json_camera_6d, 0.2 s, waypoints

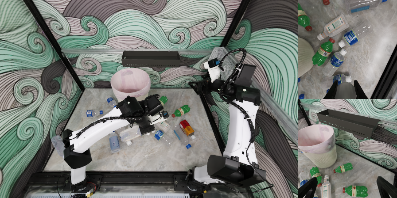R 246 -96 584, -53 -36 76, 82 -43 37, 94. L -1 145 613, 21 43 88, 30 82 -48, 29. Camera 801, 0 -65 -76
{"right": {"position": [0.246, -0.096, 0.584], "rotation": [-0.194, -0.827, -0.528, 0.823, -0.430, 0.370], "gripper": 0.094}, "left": {"position": [-0.001, 0.145, 0.613], "rotation": [0.930, -0.366, -0.042, 0.303, 0.823, -0.480], "gripper": 0.029}}

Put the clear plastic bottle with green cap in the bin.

{"right": {"position": [0.246, -0.096, 0.584], "rotation": [-0.194, -0.827, -0.528, 0.823, -0.430, 0.372], "gripper": 0.094}, "left": {"position": [-0.014, 0.066, 0.586], "rotation": [0.832, -0.511, -0.217, 0.409, 0.828, -0.383], "gripper": 0.024}}
